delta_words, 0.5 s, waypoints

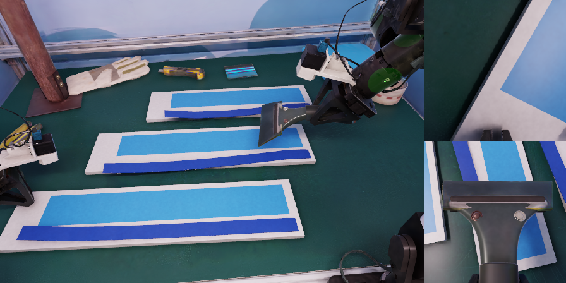R 189 340 402, -59 80 13, 18 -2 98, 29. L -373 437 287, 29 96 1, 53 -15 -84, 9. Camera 462, -2 71 70, 100 3 0

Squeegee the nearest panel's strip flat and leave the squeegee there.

R right 11 up 7 near 87 tipaway 1 ccw 5 tipright 6 close 7 L left 10 down 8 near 2 tipnear 1 tipleft 3 close 1
